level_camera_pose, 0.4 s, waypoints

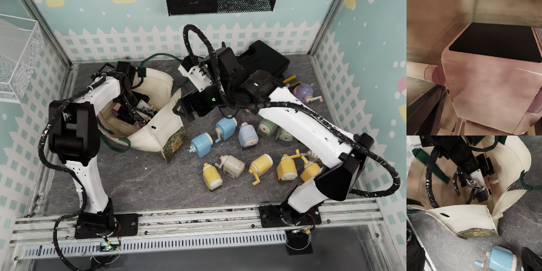R -41 580 432, -68 67 31, 60 26 75, 94. L -250 825 552, 9 98 15, -44 18 -88, 78. Camera 873, 0 87 49, 100 0 0
R490645358432567531560526575094 L437706388509598515456518412078

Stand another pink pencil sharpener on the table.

R490645358432567531560527575095 L438710389509599514455517412090
